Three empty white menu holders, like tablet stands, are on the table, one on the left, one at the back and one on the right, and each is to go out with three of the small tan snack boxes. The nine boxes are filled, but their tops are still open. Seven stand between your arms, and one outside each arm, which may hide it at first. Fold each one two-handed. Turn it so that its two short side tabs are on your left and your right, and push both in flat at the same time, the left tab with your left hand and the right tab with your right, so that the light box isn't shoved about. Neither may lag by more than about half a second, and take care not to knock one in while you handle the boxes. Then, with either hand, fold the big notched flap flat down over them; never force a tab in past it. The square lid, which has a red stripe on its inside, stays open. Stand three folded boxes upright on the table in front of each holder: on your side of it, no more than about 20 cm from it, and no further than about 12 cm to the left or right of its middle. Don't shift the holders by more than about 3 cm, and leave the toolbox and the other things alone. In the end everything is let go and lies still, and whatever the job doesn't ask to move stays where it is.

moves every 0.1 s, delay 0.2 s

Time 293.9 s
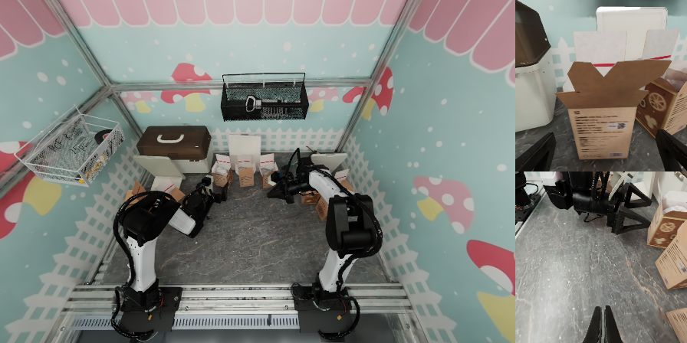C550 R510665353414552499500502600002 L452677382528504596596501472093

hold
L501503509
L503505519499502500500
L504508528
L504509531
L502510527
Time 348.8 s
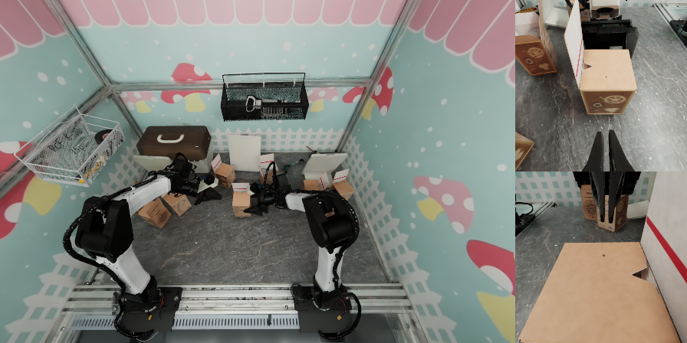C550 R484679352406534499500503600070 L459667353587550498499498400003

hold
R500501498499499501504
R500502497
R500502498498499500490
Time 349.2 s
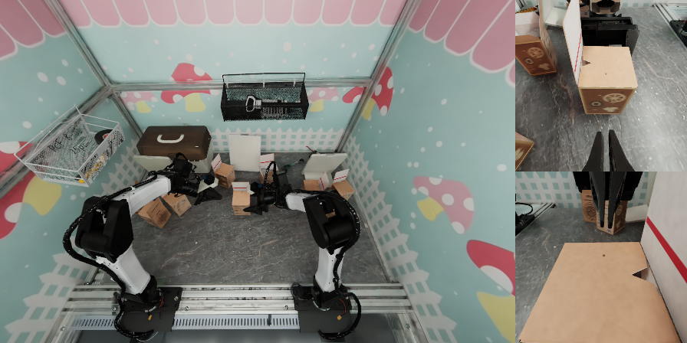C550 R484678352406533499499501600070 L459667353587550498499498400003

R500503498
R500503499
R500503499
R501503499
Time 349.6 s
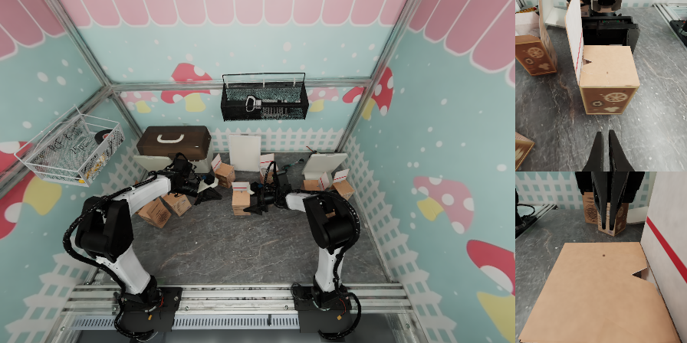C550 R484678352405532498499501600070 L459667353587550498499498400003

R500503499
R500503500
R500502500
hold
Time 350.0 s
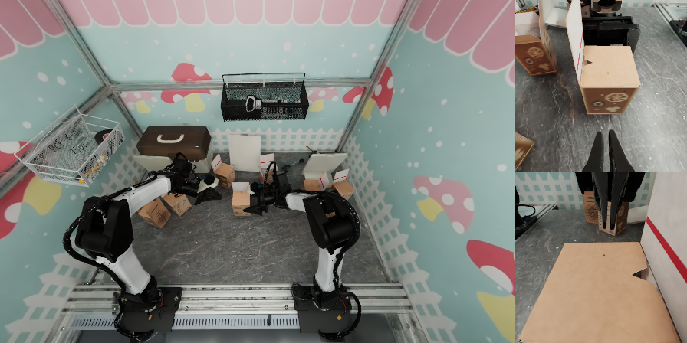C550 R484678352405532498498502600070 L459667353587550498499498400003

hold
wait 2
R500500509503508500490
R501498517505515500490
R501497524505523500490
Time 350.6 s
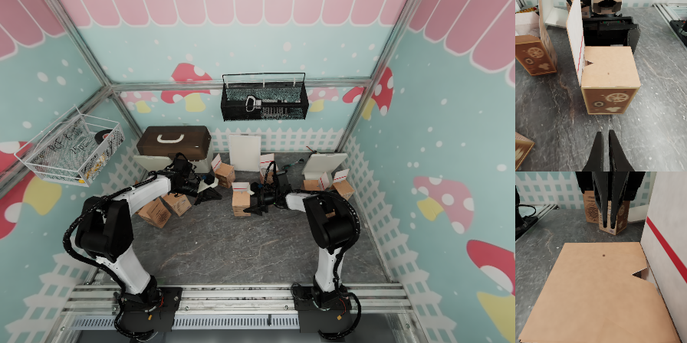C550 R484678351405532498499503600070 L459667353587550498499498400003

R501490532505528500504
R501482538507532501490
R502477542508534502493
R505475543508535503493
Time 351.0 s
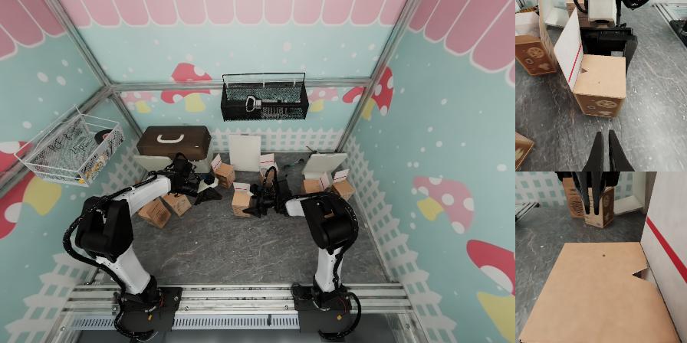C550 R484683354407535512515505599070 L459667353587550498499498400003

R507474544508536504493
R510475544508537504490
R511476544508537504490
R511472547509537504490
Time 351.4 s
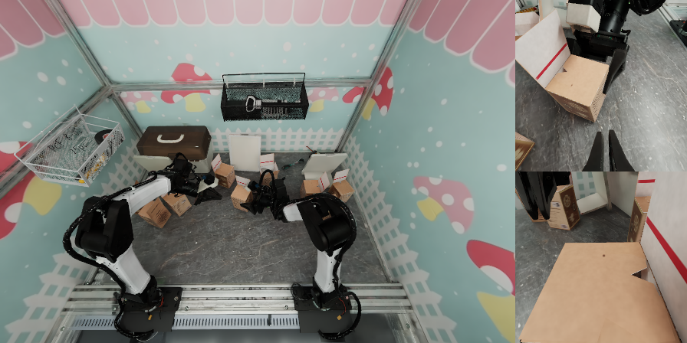C550 R483684362415538537541504591070 L459667353587550498499498400003

R511468549510537505490
R512467549510537506490
R513467549510538506490
R513474545509537506490
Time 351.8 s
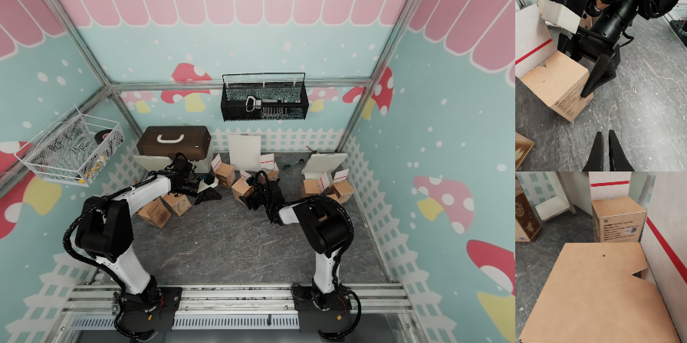C550 R484682371429538559565501576070 L459667353587550498499498400003

R513481541507536505504
R509484534507532505490
R506484528507528506493
R505485521508521506493
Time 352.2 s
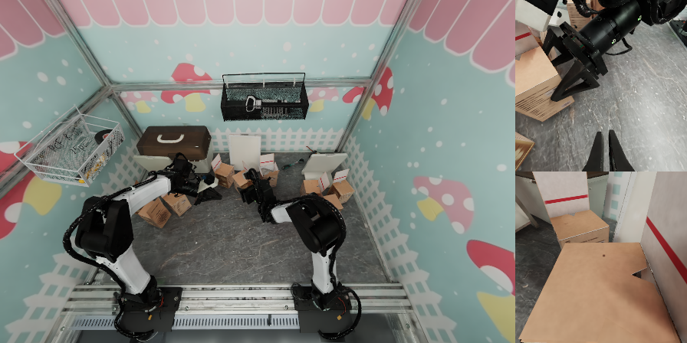C550 R483680380447536577582499557070 L459667353587550498499498400003

R504487517508515507493
R505489515508512506490
R504489514509510506490
R503489512509508506490
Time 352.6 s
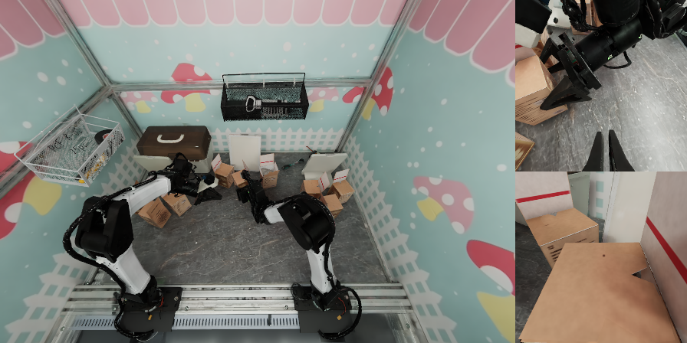C550 R482684383457536583589499546070 L459667353587550498499498400003

R504493510507508505504
R506494509506507504500
R507496508505507503490
R507498507504507502524
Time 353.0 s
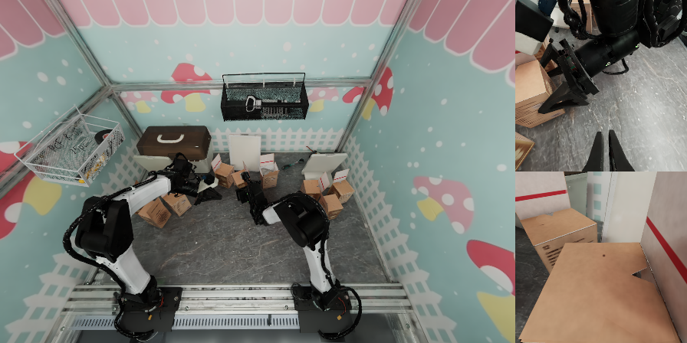C550 R481685384458533585590500544070 L459667353587550498499498400003

R508500506503507502524
R511499503501507501517
R513496500501507500500
R519494489500507499500
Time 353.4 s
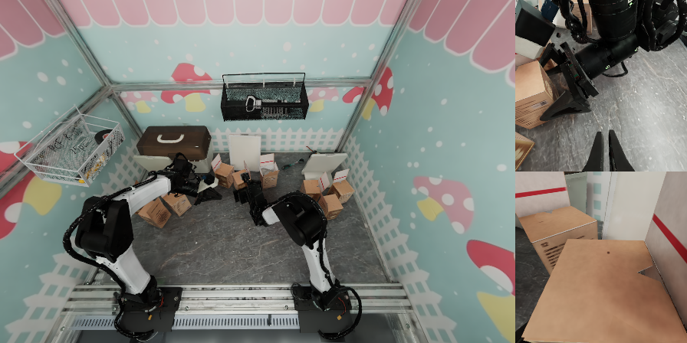C550 R480686384458532585590500544092 L459667353587550498499498400003

R525492478498508498500
R526477473501508500500
R523459475505508503500
R524450481510509507500
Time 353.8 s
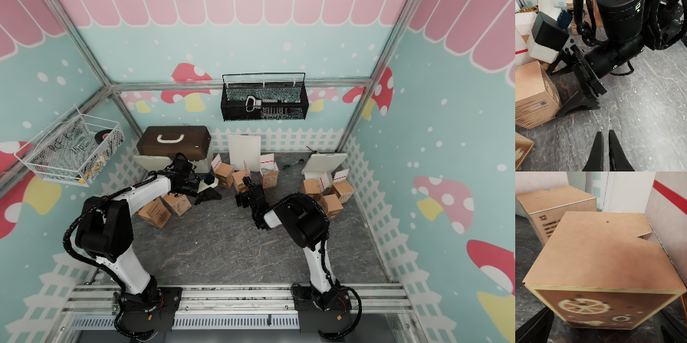C550 R484689379460538583590499544092 L459667353587550498499498400003

R527450484513509509500
R537461493515512509500
R545468501516514508500
R549474507517514508500
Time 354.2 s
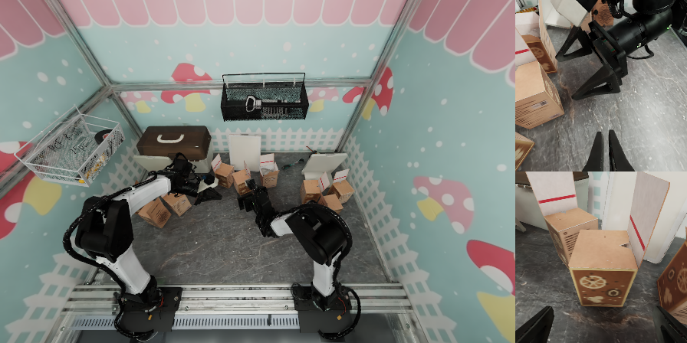C550 R488679370459532585590499543092 L459667353587550498499498400003

R553476512517515507500
R551476513518514507500
R547479511518512506500
R545486510516511505500
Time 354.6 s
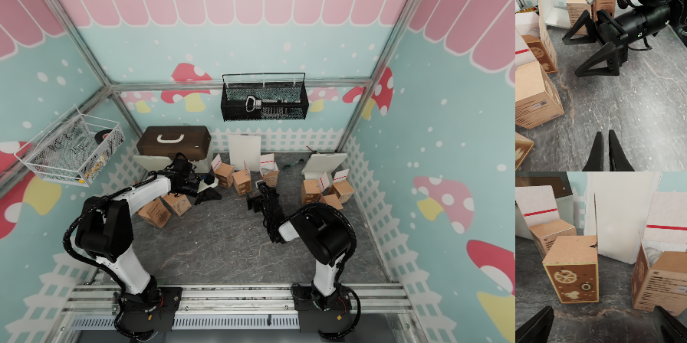C550 R500677370465522591593500536092 L459667353587550498499498400003

R541488509514511504500
R535488508513510503500
R524489509510508503500
R517492510507506502500
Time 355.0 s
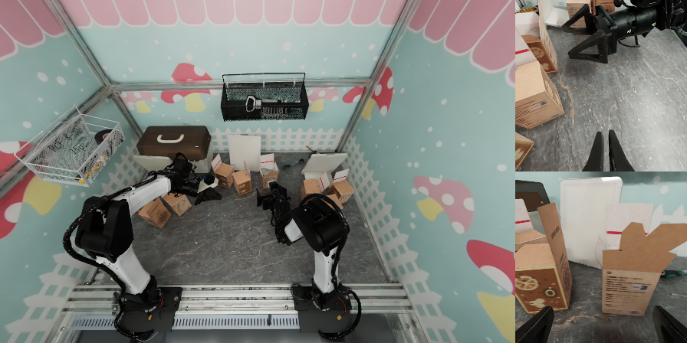C550 R511677374472511595596500528092 L459667353587550498499498400003

R512495511505505502500
R510494513505505502500
R511495512504506501500
R511496511504506501500
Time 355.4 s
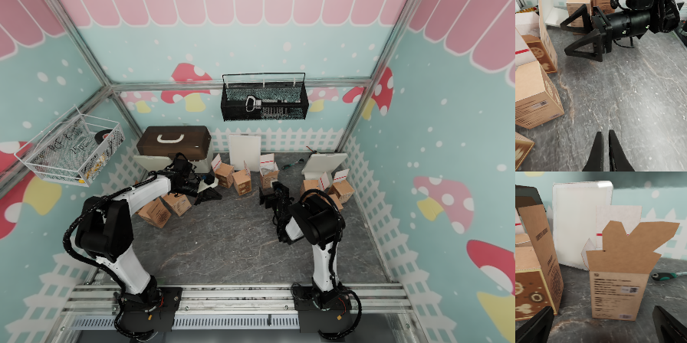C550 R514677376474508596596500527092 L459667353587550498499498400003

R512497511503506501500
R512499511503506501500
R513497508503506501500
R512496506503506501500
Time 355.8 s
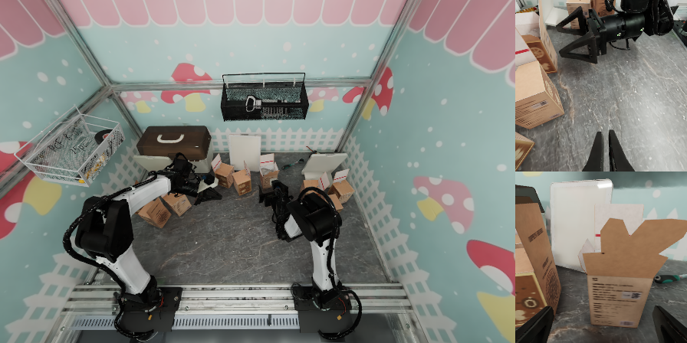C550 R513678379474507596596500526092 L459667353587550498499498400003

R512494504503506501500
R512493504503506501500
R512494504503506501500
R512494503503506501500
R511494503503505501500
R509495502502504501500
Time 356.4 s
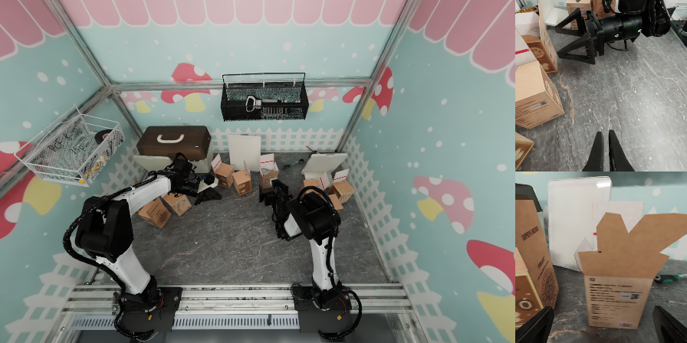C550 R514679380474507596597500526092 L459667353587550498499498400003

R506497501501503501500
R503499500
hold
hold
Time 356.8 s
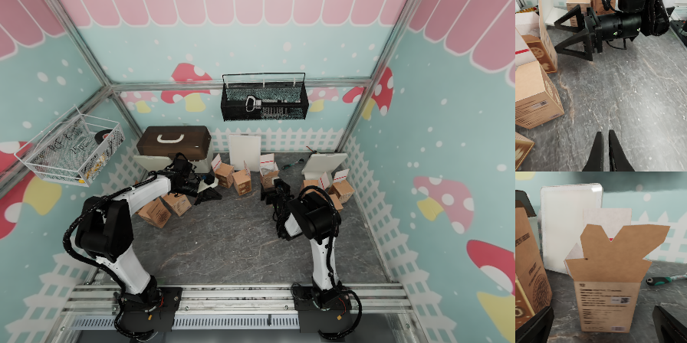C550 R516677381478505597597500522092 L459667353587550498499498400003

hold
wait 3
R496505509499499499500
R494510519498499499500
R492512527
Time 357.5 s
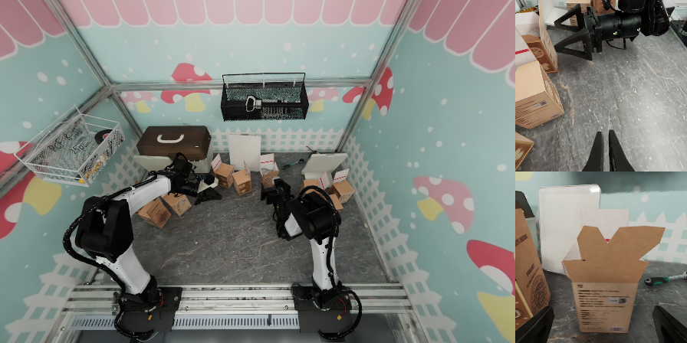C550 R516677381479505598598500521093 L459667353587550498499498400003

R493516529497499499500
R495516524497499498500
R496516519497499498500
R497513512497499499500
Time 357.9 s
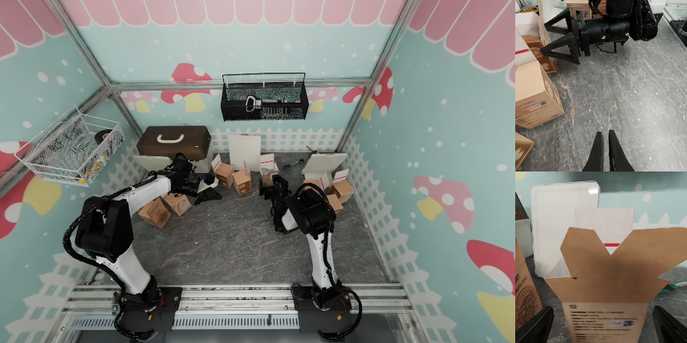C550 R515678389480503598598500520093 L459667353587550498499498400003

R497511508497499499500
R498507504498499499489
R499504502499499499489
R499504501499498499487
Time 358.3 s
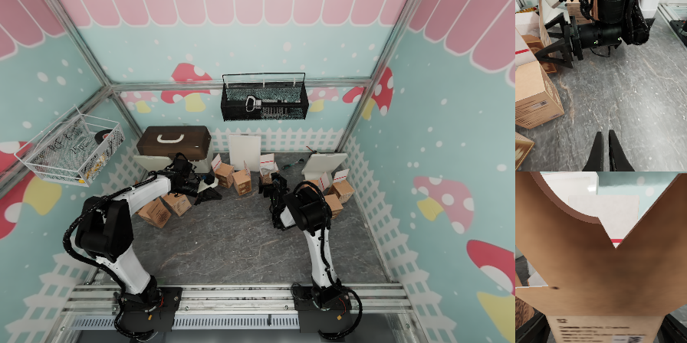C550 R514681392480504598598500520090 L459667353587550498499498400003

R499504501499498499493
R499504501499498499492
R499504502499499499495
R498504501499499499491
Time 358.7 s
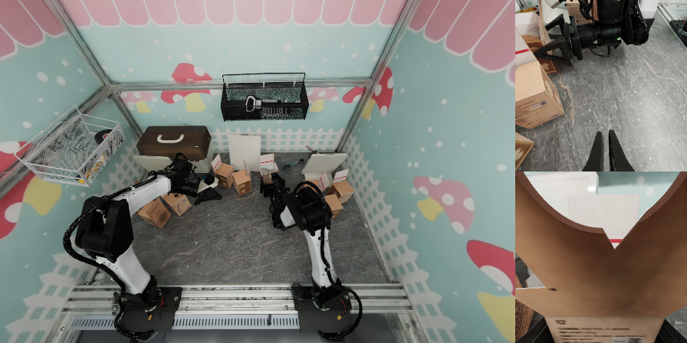C550 R514681393480504598598500520075 L459667353587550498499498400003

R498504501499499499493
R498504501499499499493
R498504501499499500493
R499504500
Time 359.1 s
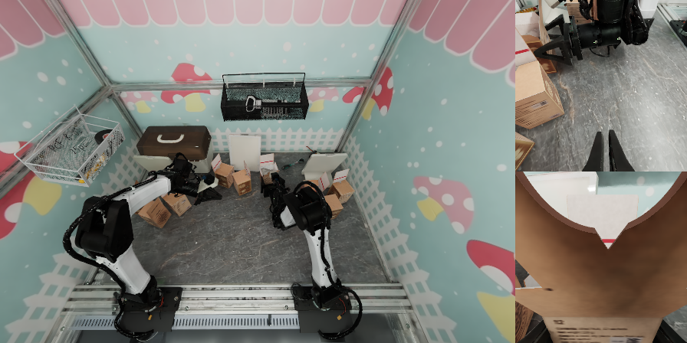C550 R514681393480504598598500520073 L459667353587550498499498400003

R499503501498499499490
R499502501497500499490
R500495500497500499490
R500489499497500499504
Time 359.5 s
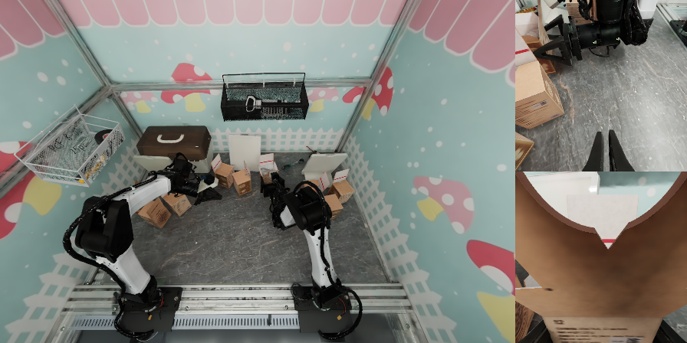C550 R514681393479504598598500521073 L459667353587550498499498400003

R501482499
R501476498499500500490
R501477498
R502478498503501501490
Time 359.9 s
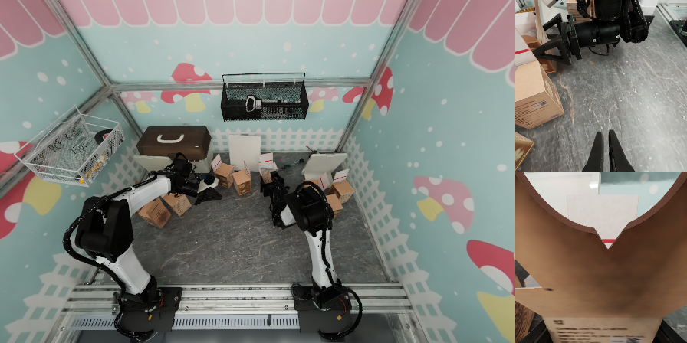C550 R514680394479507597598500522073 L459667353587550498499498400003

R502478498504501502504
R502478498504501502500
R502478498504501502490
R502478498504501502490
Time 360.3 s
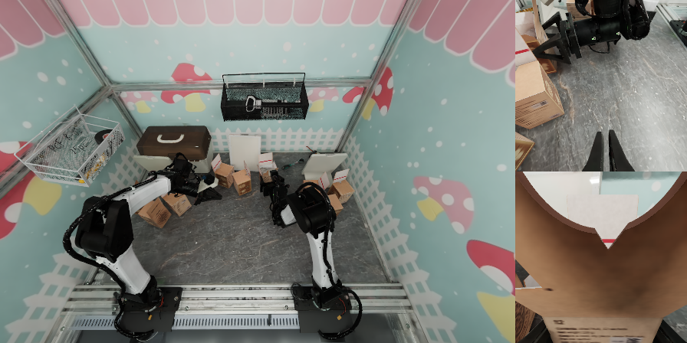C550 R514680393478509597598499522073 L459667353587550498499498400003

R501479498505501502490
R500481500506500502504
R500485500505500502500
R500490500504500502490
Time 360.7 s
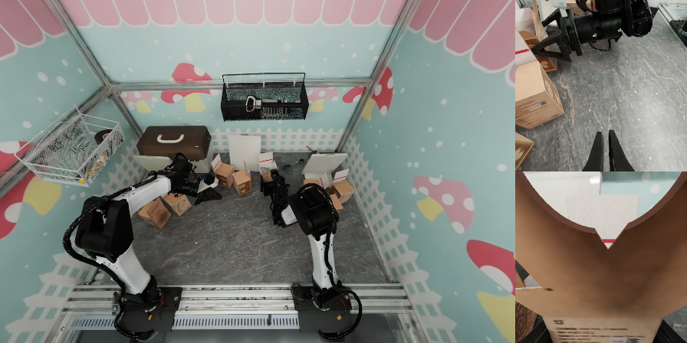C550 R514678393478510597598499522073 L459667353587550498499498400003

R500491500503500501490
R500492500503500501490
R500494500502500501504
R500497500
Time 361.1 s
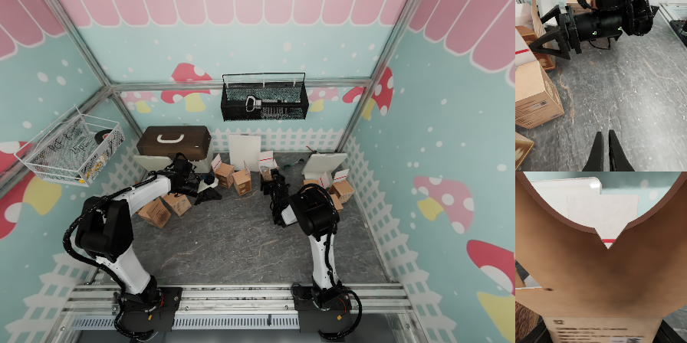C550 R514676393478507597598500522073 L459667353587550498499498400003

R500500500500500500490
hold
hold
R500502500500500500504
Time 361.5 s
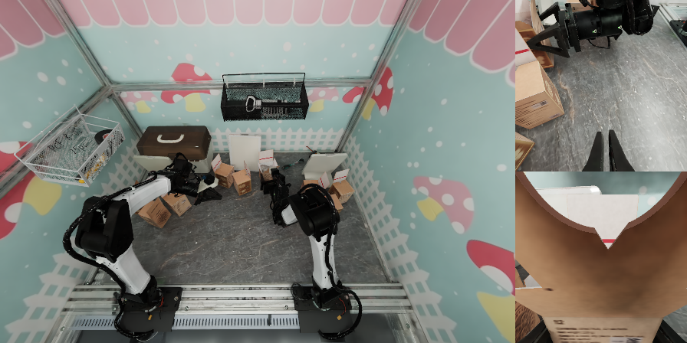C550 R514674393478505597598500522073 L459667353587550498499498400003

hold
R500502500500500500490
R500502500
R500502500
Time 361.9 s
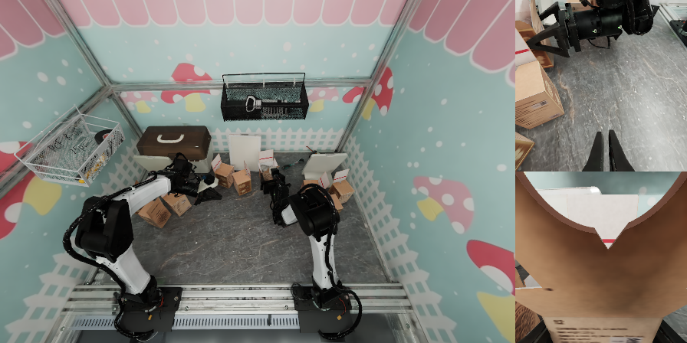C550 R514674393478505597598500522073 L459667353587550498499498400003

R500503500499500500504
R500502500
R500502500499500500490
R504500490500502500490
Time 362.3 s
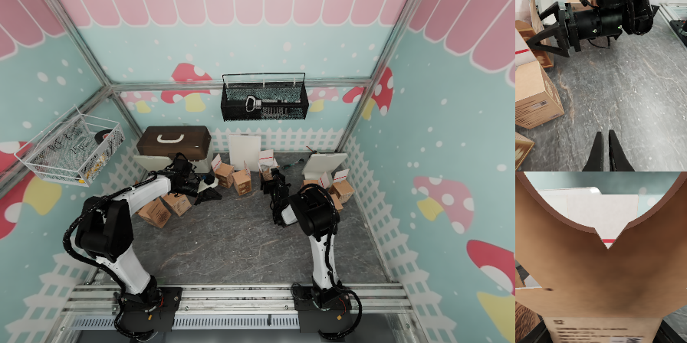C550 R514674393478505597598500522073 L459667353587550498499498400003

R507497479502504500490
R508494468502506501490
R507486464504507501490
R503482462505508502490
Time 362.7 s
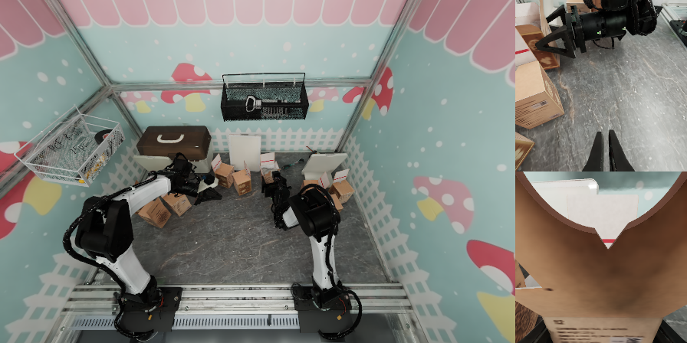C550 R516677389480508598598500520073 L459667353587550498499498400003

R502483461505509502490
R501488462503510501490
R499491462502511501490
R494493465502511501490
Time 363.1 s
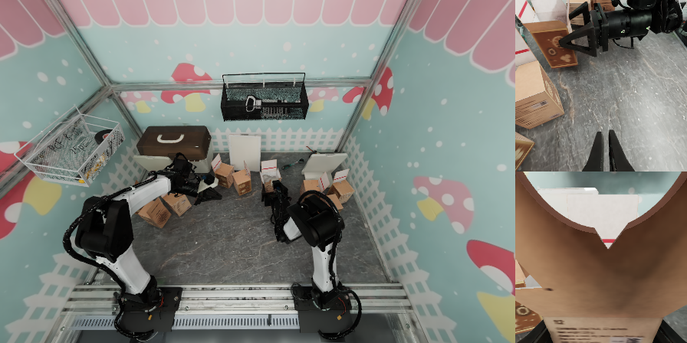C550 R516675375485506599599499515073 L459667353587550498499498400003

R491495466501512501490
R483497473501512501490
R477497478501512501490
R473501482500511499490
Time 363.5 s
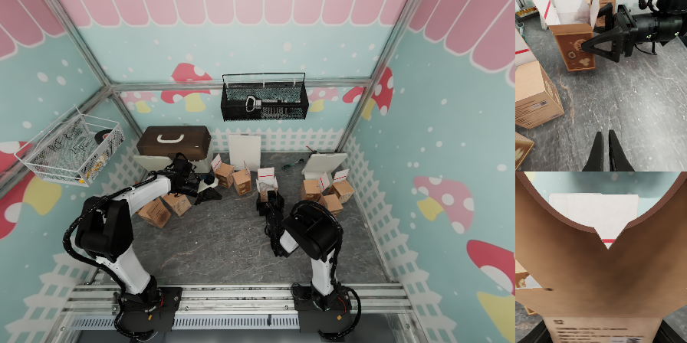C550 R510673363490505599600498510073 L459667353587550498499498400003

R471506484498510498490
R470515486496509495490
R468522488495508494490
R466522491495506494490
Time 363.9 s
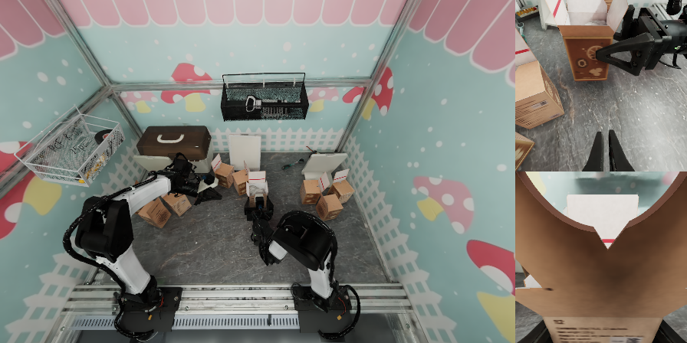C550 R498669356495501600600501505073 L459667353587550498499498400003

R464519492496505496490
R475517495498504498490
R486518497499503499490
R497524499498503498490
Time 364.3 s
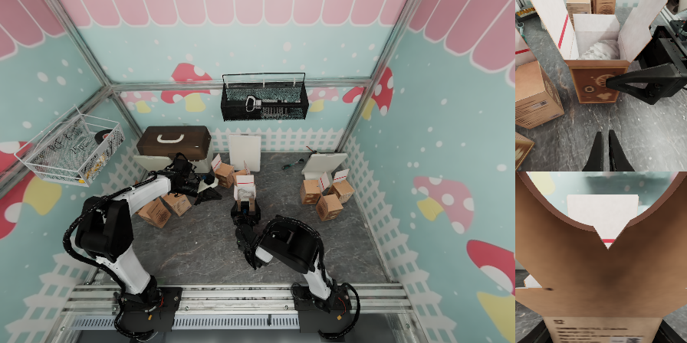C550 R486670353498501600600502502073 L459667353587550498499498400003

R501525500498502498490
R500523501498502498490
R499523501
R499520500
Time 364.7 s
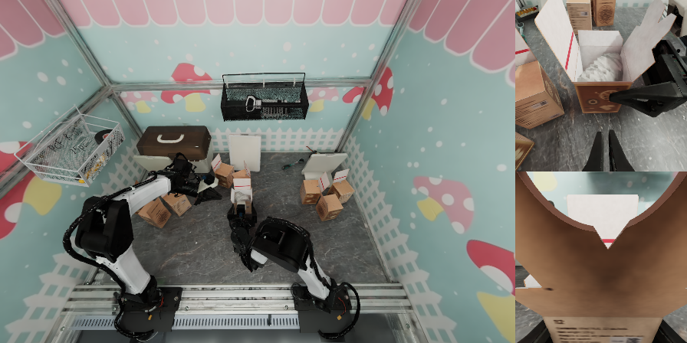C550 R484675352498501600600501502073 L459667353587550498499498400003

R498518500
R499516501498501498521
R499515501498501497521
R502514499497502495515
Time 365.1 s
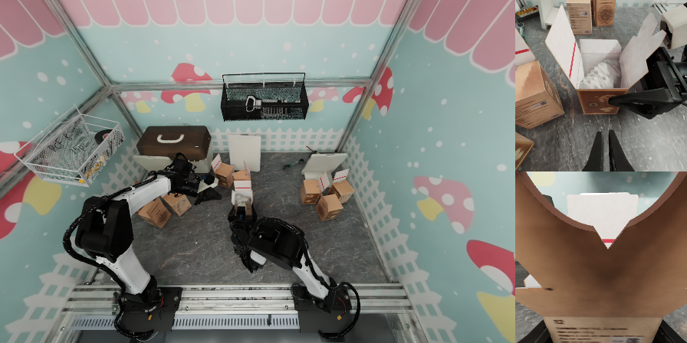C550 R484678352499502600600501501075 L459667353587550498499498400003

R505516496495502492500
R509515486494503490500
R512512476493503488500
R506504468494501489500
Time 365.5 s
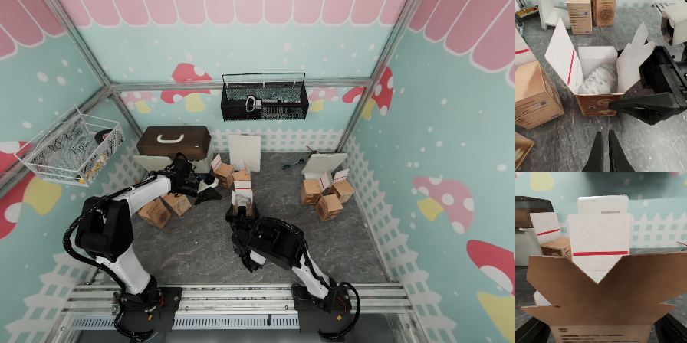C550 R484677352500501600600502500092 L459667353587550498499498400003

R498497466495498491500
R494500467493490492500
R494505468491484491500
R499511475489478491460 L503501502
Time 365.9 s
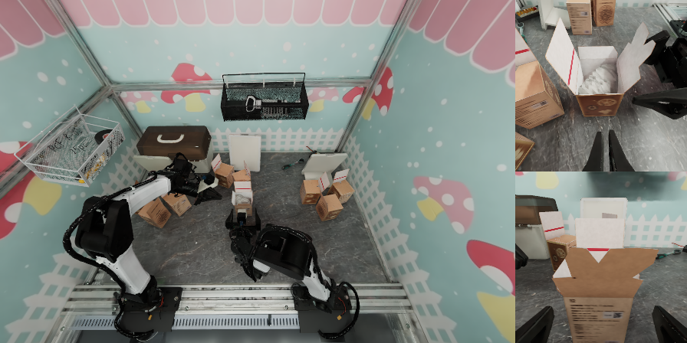C550 R485674342497503600600499503092 L459667353587550498499498400003

R501515481488475491460 L505501505502499500500
R502520485487473490460 L508505503
R501523487486471490460 L510509502500500500500
R500525488486470489461 L511512500
